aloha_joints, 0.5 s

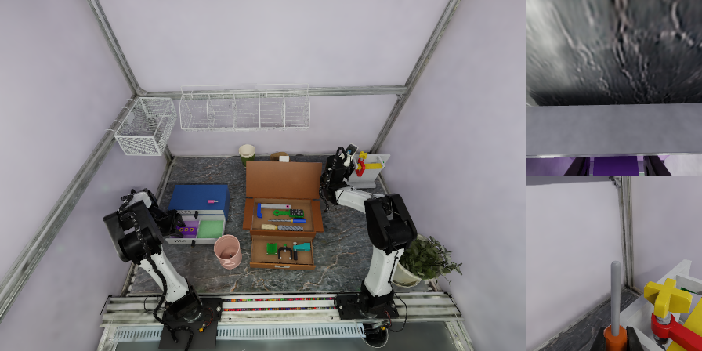R joints 14 111 67 40 55 9, 523 -319 224, 75 -66 -3, -66 -74 -10, 14. L joints 31 112 74 -64 20 -56, 288 405 32, 1 -41 -91, 100 -2 1, 40. Camera -115 52 888, 63 0 -77, -1 -100 -1
[0.540, 1.952, 1.284, -1.119, 0.351, -0.969, 0.44, 0.241, 1.944, 1.176, 0.702, 0.956, 0.157, 0.16]

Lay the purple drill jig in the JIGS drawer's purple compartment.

[0.540, 1.952, 1.283, -1.119, 0.351, -0.969, 0.44, 0.243, 1.918, 1.164, 0.669, 0.966, 0.156, 0.00]
